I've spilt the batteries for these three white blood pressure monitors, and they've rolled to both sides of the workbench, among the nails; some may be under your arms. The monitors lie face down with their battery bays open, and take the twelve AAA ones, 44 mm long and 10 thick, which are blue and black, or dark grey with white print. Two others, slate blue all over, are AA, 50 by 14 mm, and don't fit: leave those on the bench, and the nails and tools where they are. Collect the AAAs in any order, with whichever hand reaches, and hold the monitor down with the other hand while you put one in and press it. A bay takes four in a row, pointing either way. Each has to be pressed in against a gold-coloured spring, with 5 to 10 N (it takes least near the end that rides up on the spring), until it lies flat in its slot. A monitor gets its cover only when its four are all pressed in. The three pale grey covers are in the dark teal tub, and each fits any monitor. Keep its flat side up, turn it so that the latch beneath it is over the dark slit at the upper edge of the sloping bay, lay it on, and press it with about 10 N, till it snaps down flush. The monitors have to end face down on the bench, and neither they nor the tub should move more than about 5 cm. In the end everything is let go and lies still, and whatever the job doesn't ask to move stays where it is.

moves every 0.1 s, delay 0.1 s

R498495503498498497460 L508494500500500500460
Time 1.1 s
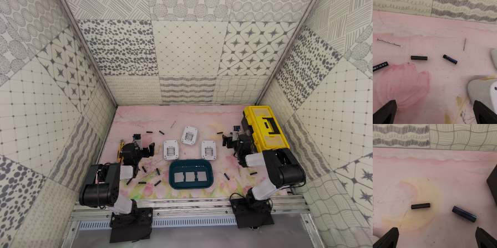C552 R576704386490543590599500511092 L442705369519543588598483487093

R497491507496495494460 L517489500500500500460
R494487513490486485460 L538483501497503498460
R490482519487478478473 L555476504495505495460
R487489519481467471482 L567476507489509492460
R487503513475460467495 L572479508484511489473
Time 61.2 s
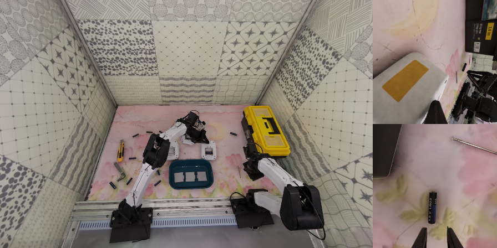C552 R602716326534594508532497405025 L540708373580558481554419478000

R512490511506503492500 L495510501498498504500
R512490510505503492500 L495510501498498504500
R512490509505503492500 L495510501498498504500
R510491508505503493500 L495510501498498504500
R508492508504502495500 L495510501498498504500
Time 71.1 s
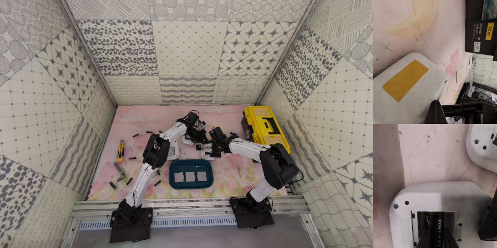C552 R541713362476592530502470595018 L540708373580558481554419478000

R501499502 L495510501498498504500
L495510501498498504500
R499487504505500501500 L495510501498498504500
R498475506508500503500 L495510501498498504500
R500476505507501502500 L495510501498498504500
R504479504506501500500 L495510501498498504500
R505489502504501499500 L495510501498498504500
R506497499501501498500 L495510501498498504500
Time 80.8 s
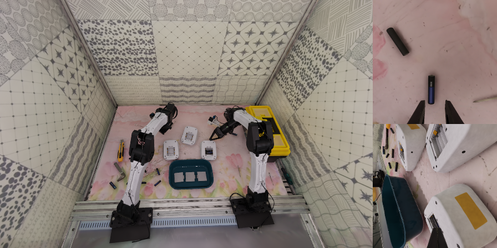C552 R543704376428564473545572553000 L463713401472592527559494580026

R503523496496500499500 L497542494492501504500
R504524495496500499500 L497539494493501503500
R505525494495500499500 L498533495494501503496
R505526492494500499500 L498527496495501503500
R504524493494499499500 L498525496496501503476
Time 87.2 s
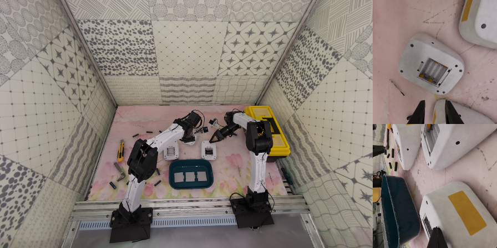C552 R543709375425560472543576549000 L507697381511590543525539412025

R503510500501499496500 L451524519489435481500
R503509500500499496500 L445527521489427481500
R504509500500499496500 L444530522491421481500
R503509500500499496500 L444532521493419482500
R503510501501499496500 L443531519496418483500
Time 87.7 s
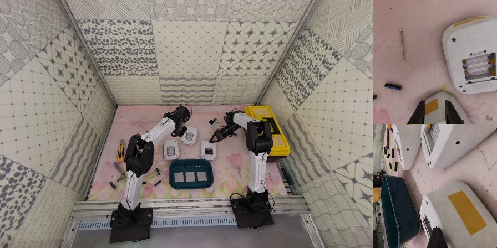C552 R543709375425560472543576549000 L489700390501591541589518457025

R503510501501499496500 L443530519498419485500
R503510501501499496500 L445527518500423487500
R503510501501499496500 L448526517502426489500
R504510501501499496500 L454525511502435491500
R504509501501499496500 L459524507502442494500
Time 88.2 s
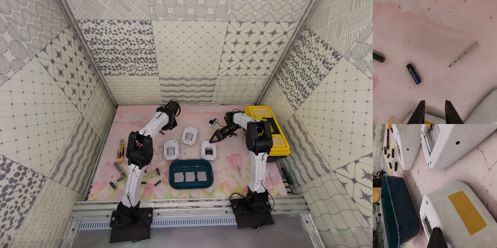C552 R543709375425560472543576549000 L471703401485592536589496546025

R503509500500499496500 L470527499499460498500
R503509500501499496500 L480530495496475501500
R503510501501499496500 L486532490493487504500
R503510501501499496500 L489532491492492505500
R503509501501499496500 L489527492493495505500
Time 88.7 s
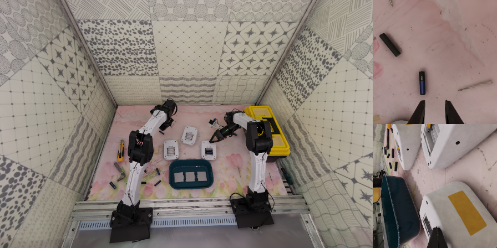C552 R543709375425560472543576549000 L465707403478592532564489576025

R503509500500499496500 L490523493494496505500
R504509500500499496500 L490520494495497505500
R503509500501499496500 L490519494495497505500
R503510501501499496500 L490519494495498505500
R503510501501499496500 L490519493495498505500
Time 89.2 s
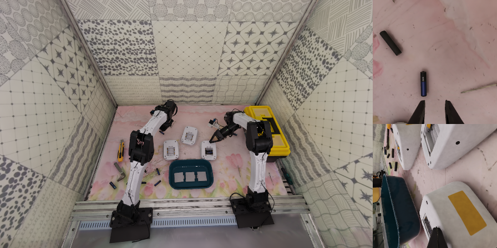C552 R543709375425560472543576549000 L465708403477592530563490577025

R503510501501499496500 L491518494495498504500
R504509501501499496500 L493515494496498503500
R503509500501499496500 L495511495496499502500
R503509500500499496500 L496505497
R503510500500499496500 L498501499
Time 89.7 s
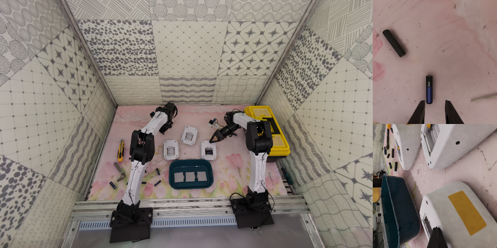C552 R543709375425560472543576549000 L463713401473593526562496579025

R503509500501499496500
R503510501501499496500 L501498501
R503510501501499496500 L502498501
R503510500501499496500 L502498501
R503509500501499496500 L501498501
R504509500500499496500 L501498501
R504509500500499496500 L501498501
R503509500501499496500 L501498501
R503510501501499496500 L501498501
R503510501501499496500 L502506501
R504509501501499496500 L502513501499500500500
R504509501501499496500 L501515500
R503509501501499496500 L501520498497500501500
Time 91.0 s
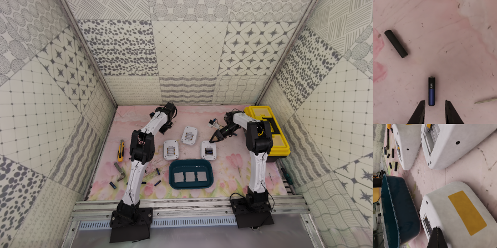C552 R543709374425560472542576549000 L462714401473593525561497579025

R503510501501499496500 L501520498497500501500
R503510501501499496500 L500520497497500501500
R503509501501499496500 L500518497497500501500
R504509500500499496500 L500514497
R504509500500499496500 L500515497497500501500
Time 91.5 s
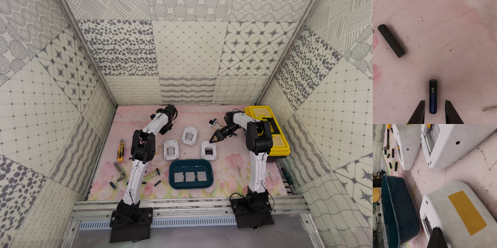C552 R543709374425560472542576549000 L462718401472593523561499579025

R503509501501499496500 L500516496497500501500
R503510501501499496500 L500517496496500501500
R503510501501499496500 L500514497
R503510501501499496500 L501510498
R503510501501499496500 L501506500
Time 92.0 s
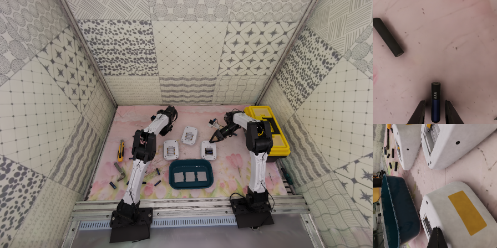C552 R543709374425560472542576549000 L462722400471594520561502579025

R503509501501499496500 L501505499
R504509501501499496500 L501505499
R504509500500499496500 L501505499
R504509501501499496500 L501505499
R503510501501499496500 L501505498
R503510501501499496500 L501505498
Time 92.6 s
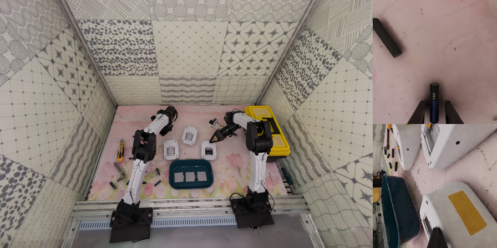C552 R543709374425560472542576549000 L462722400471593521561502579025

R504510501501499496500 L501505498
R504509501501499496500 L500504498
R503509501501499496500 L500504498
R503510501501499496500 L500504498
R504509501501499496500 L500504498
R504509501501499496500 L500505498499500500475
R503509501501499496500 L500506498499500500475
R503510501501499496500 L500506496498500500489
R503509501501499496500 L500506496498500500492
R503509501501499496500 L500497498500500500492
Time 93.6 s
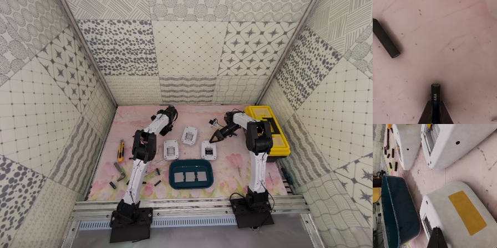C552 R543709374425560472542576549000 L462722401471593521561501579009

R504509500501499496500 L501489500502500499492
R503509500501499496500 L506474497501507499492
R504509501501499496500 L511460493499513500492
R504509500500499496500 L529443483497528501492
R503509500500499496500 L546425474496541502492
R503509501501499496500 L565419467498556502492
R503510501501499496500 L574421461500565502491
R503510501501499496500 L574440456500571505491
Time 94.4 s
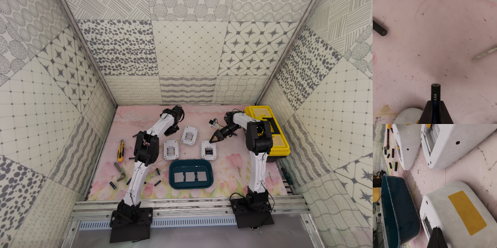C552 R543709374425560472542576549000 L476712392476595522587510548009

R503510501501499496500 L573458457501575506491
R504509501501499496500 L573471459504578508491
R504509501501499496500 L576474461507580508491
R503509501501499496500 L581470467512579508491
R503510501501499496500 L585466472515577506491
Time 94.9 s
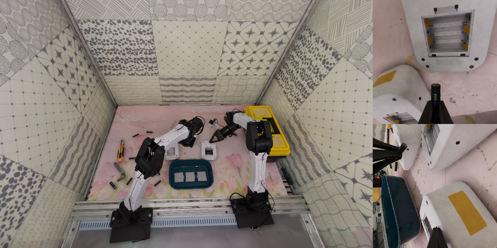C552 R543709374425560472542576549000 L504708370490596527587522456009

R503509501501499496500 L584467485517572506491
R503509501501499496500 L580470494518567506491
R504509501501499496500 L567473508518556505491
R504509501501499496500 L556479519517548505491
R504509501501499496500 L534486518512532503491
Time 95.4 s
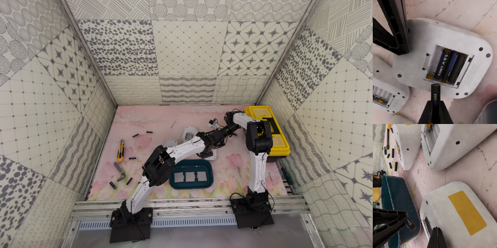C552 R543709374425560472542576549000 L533707360508592538522535409009

R503510501501499496500 L521488515508519501491
R503510501501499496500 L513485509506510498491
R503509501501499496500 L513483509505506496491
R504509500501499496500 L511479508505503494491
R504509500500499496500 L511478508505502494491
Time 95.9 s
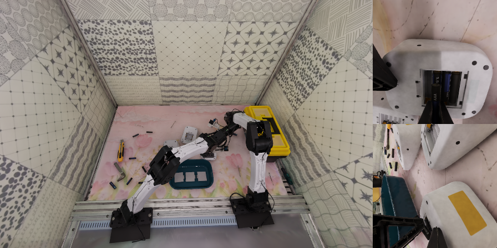C552 R543709374425560472542576549000 L537711362509592538500538408009

R503509500501499496500 L511478508505502493491
R504509501501499496500 L511478508505502493491
R503510501501499496500 L511478508505501493491
R503510501501499496500 L511478507505501493491
R504509501501499496500 L510479507505501494491
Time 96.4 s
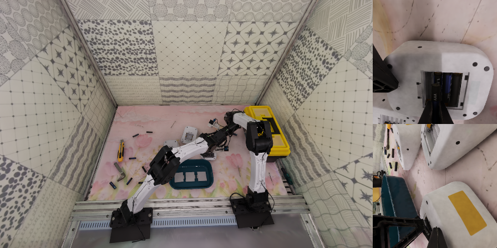C552 R543709374425560472542576549000 L537711363510592539499539408009

R504509501501499496500 L508480506504501495491
R504509500501499496500 L506481504503501495491
R503509501501499496500 L504484502502500496491
R503510501501499496500 L502487501
R504509501501499496500 L500490500
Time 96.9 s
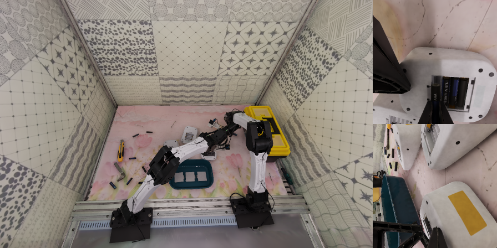C552 R543709374425560472542576549000 L539708365513590541500542409009

R504509500501499496500 L500494500
R504509500501499496500
R503509501501499496500
R503509500501499496500 L499502499
R504509500500499496500 L499502499
R504509500500499496500 L499502499
R503509500501499496500 L499502499
R503510501501499496500
R503510501501499496500 L499502499
R504509501501499496500 L499502500
R504509501501499496500 L499502499
R503509501501499496500 L497508500500500503491
R503510501501499496500 L496513500500501505491
R504510501501499496500 L495517501500501506491
R504509501501499496500 L495520500499502506491
R503510500501499496500 L495523500499501507491
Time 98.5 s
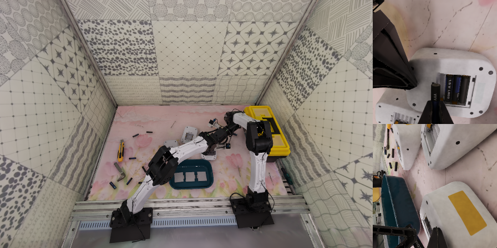C552 R543709374425560472542576549000 L540706365515589542501543410009

R503510501501499496500 L495526499498501507491
R503509501501499496500 L495525499498501507491
R504509500500499496500 L495525499498501507491
R504509500500499496500 L495524499498501506491
R504509501501499496500 L497522500499500505491
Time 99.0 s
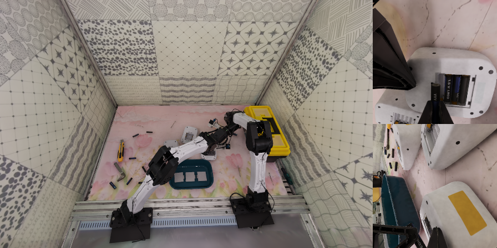C552 R543709374425560472542576549000 L539706365514590542499543410009

R503510501501499496500 L498522501499500505491
R503510501501499496500 L500522501499501503491
R503510501501499496500 L502522501
R504509501501499496500 L502522501
R504509501501499496500 L502522501499501503491
R503509501501499496500 L501522501498501503491
R503510501501499496500 L501522500498501503491
R504510501501499496500 L501522500499501503491
R504509501501499496500 L501521501499501503491
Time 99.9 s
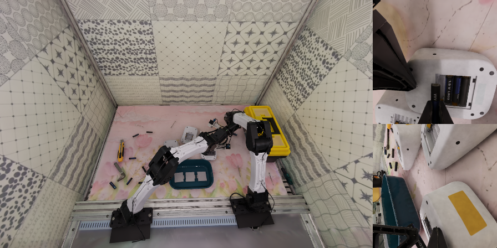C552 R543709374425560472542576549000 L540707365514589542500543410009

R503509501501499496500 L500519501499501503491
R504509501501499496500 L499513500
R503509501501499496500 L500504500
R503509501501499496500
R503509501501499496500
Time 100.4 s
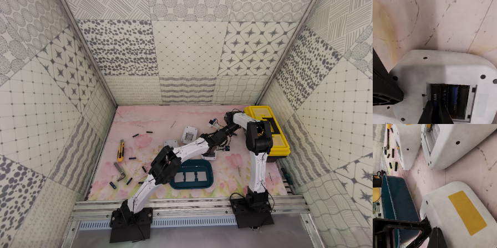C552 R543709374425560472542576549000 L540712365512590541497542409009

R504509501501499496500
R504509501501499496500
R503510501501499496500 L500499500500500500514
R503510501501499496500 L500499500500500500509
R503510501501499496500 L500499500500500500507
R503509501501499496500
R504509500501499496500
R504509500501499496500
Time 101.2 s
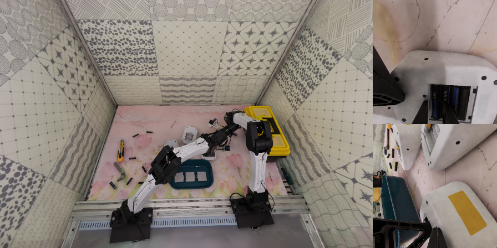C552 R543709374425560472542576549000 L540712365513590541498542409018

R504509501501499496500
R503509500500499496500 L500489500501500498500
R504509500501499496500 L501478501502500496500
R503509501501499496500 L502470501503500495500
R503509501501499496500 L502463502504500494500
R504509501501499496500 L500465501504500495500
R504510501501499496500 L497471499503499497500
R503509501501499496500 L496484498501499499500
R503509501501499496500 L496494498500500501500
R503509501501499496500 L496496498
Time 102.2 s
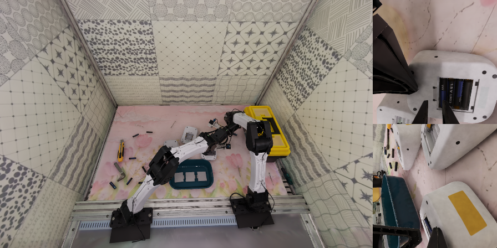C552 R543709374425560472542576549000 L540707366515589543499544410018

R504509501501499496500 L497498498
R504509501501499496500 L497501498499500501500
R504509501501499496500 L496504497499500502500
R503509501501499496500 L496507497
R503510501501499496500 L496509497498500503500
R504510501501499496500 L496509497498500503500
R504509501501499496500 L496508498498500503500
R503509501501499496500 L497508498
R503509501501499496500 L497508498
R504509501501499496500 L498506498
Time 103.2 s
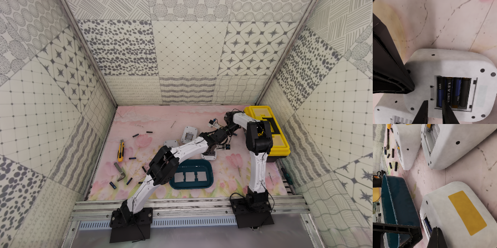C552 R543709374425560472542576549000 L540708365514590542498543410018

R504510501501499496500 L498505499
R503509501501499496500 L499504499
R503509501501499496500 L499502500
R503509501501499496500
R504510501501499496500
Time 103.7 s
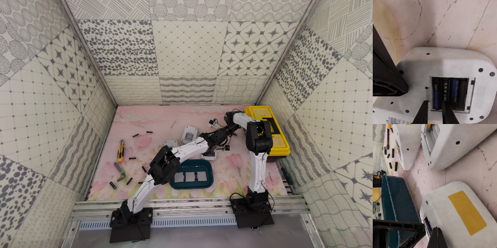C552 R543709374425560472542576549000 L539710365512590541497542409018

R503509501501499496500
R504509501501499496500
R504509501501499496500
R503509501501499496500 L500501501501499500489
R503509501501499496500 L499502502501499500489
R504510501501499496500 L499505501501499501495
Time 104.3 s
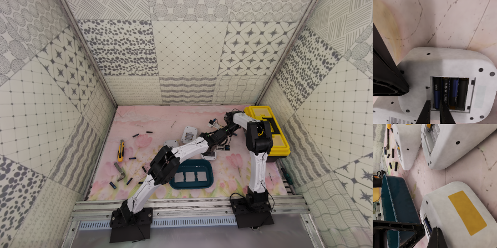C552 R543709374425560472542576549000 L539709365512590541497542409009

R504509501501499496500 L499509501500499501500
R503509501501499496500 L497522499498500504500
R503509501501499496500 L496534498497500506500
R503509501501499496500 L496537497496500506500
R504510501501499496500 L494537495496500506500
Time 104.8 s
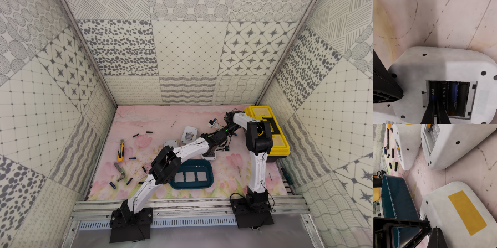C552 R543709374425560472542576549000 L539712365510590541496542409005

R504510501501499496500 L493539493494500506500
R503509501501499496500 L493543492494500507500
R504509501501499496500 L492545492493500507500
R504509501501499496500 L492547492493500507500
R503509501501499496500 L495523495496500502500
